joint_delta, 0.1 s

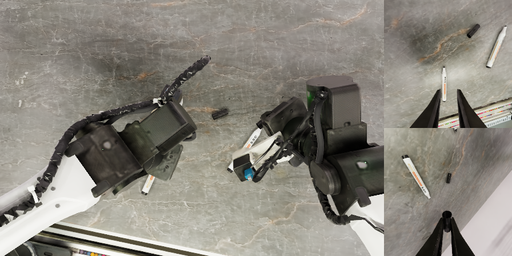R joints 23 96 71 -38 -12 -114, 356 -117 128, 32 36 -88, 57 66 48, 13. L joints -42 97 70 -49 0 -31, 267 68 94, 16 -16 -97, -21 -97 12, 28. Camera 233 9 748, 13 2 -99, 20 -98 1

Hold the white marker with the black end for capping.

R492487468539477491487 L484530504489497484501
